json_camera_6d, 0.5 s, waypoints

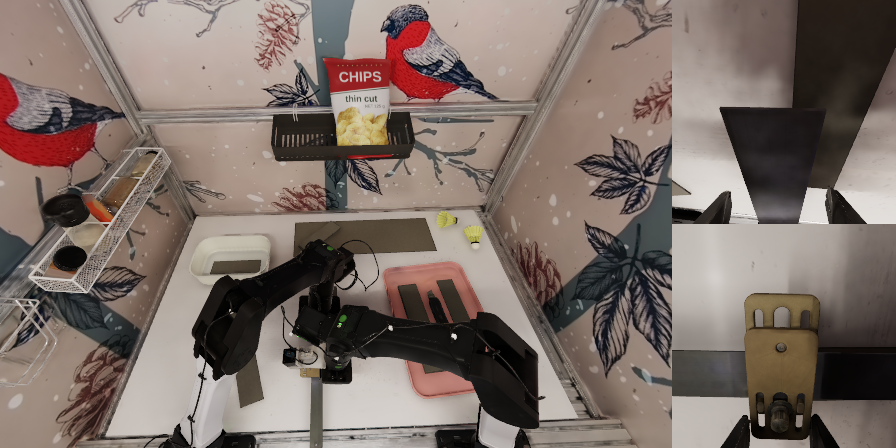R -12 348 699, -15 66 74, -2 -75 67, 33. L -47 276 762, -8 85 53, 100 4 9, 53. Camera 811, -1 -68 -73
{"right": {"position": [-0.012, 0.348, 0.699], "rotation": [-0.989, -0.083, -0.123, -0.020, -0.746, 0.665], "gripper": 0.033}, "left": {"position": [-0.047, 0.276, 0.762], "rotation": [-0.054, -0.531, 0.845, 0.995, 0.040, 0.088], "gripper": 0.053}}

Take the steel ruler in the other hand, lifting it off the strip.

{"right": {"position": [-0.013, 0.346, 0.697], "rotation": [-0.987, -0.092, -0.131, -0.018, -0.746, 0.665], "gripper": 0.018}, "left": {"position": [-0.048, 0.277, 0.762], "rotation": [-0.054, -0.528, 0.847, 0.995, 0.043, 0.091], "gripper": 0.052}}
